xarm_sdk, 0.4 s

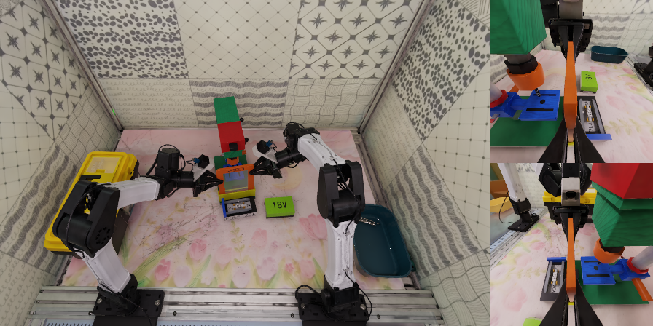R 386 -63 170, -18 90 -38, 98 19 -2, 8. L 361 53 142, 19 -93 -31, -98 -21 1, 8. Camera -120 -50 883, 60 2 -80, 2 -100 0
right.set_servo_cartesian([385.7, -63.2, 169.5, -177.6, -67.4, 98.8])
right.set_gripper_position(73)
left.set_servo_cartesian([361.3, 53.4, 141.8, 177.5, -71.8, -75.7])
left.set_gripper_position(72)

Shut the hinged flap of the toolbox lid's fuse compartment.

right.set_servo_cartesian([386.0, -63.5, 167.6, -177.2, -66.9, 98.7])
right.set_gripper_position(359)
left.set_servo_cartesian([360.5, 53.8, 140.6, 177.5, -71.8, -75.9])
left.set_gripper_position(369)
